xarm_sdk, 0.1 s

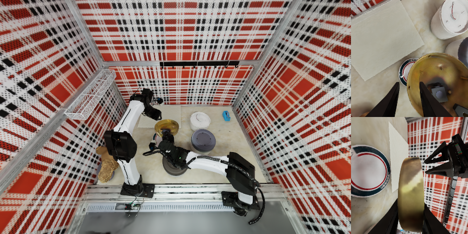R 299 156 181, 89 32 -32, 32 5 95, 35. L 421 232 209, 27 -30 -92, -47 -87 14, 41. Camera -49 62 796, 64 6 -77, 8 -100 -1
right.set_servo_cartesian([299.5, 156.1, 181.1, 108.6, -3.3, 108.5])
right.set_gripper_position(320)
left.set_servo_cartesian([420.8, 232.2, 208.5, 171.2, -22.1, -25.2])
left.set_gripper_position(377)

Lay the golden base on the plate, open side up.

right.set_servo_cartesian([299.1, 156.7, 182.8, 108.1, -3.8, 108.4])
right.set_gripper_position(0)
left.set_servo_cartesian([419.6, 234.1, 203.7, 171.0, -20.7, -24.8])
left.set_gripper_position(369)
